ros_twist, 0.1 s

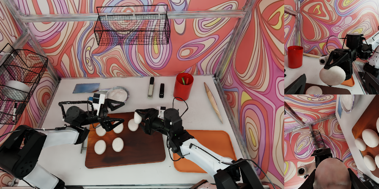R 297 -42 208, 50 85 -19, -34 -1 -94, 53. L 288 29 255, 13 -98 16, -97 -10 20, 98. Camera -100 -99 854, 63 5 -78, 4 -100 -4

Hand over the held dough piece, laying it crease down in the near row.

right_twist: {linear: {x: -0.001, y: 0.019, z: 0.006}, angular: {x: 0.06, y: 0.01, z: 0.07}}
right_gripper: {position: 0.012}
left_twist: {linear: {x: 0.000, y: 0.000, z: 0.000}, angular: {x: 0.01, y: -0.03, z: 0.03}}
left_gripper: {position: 0.099}
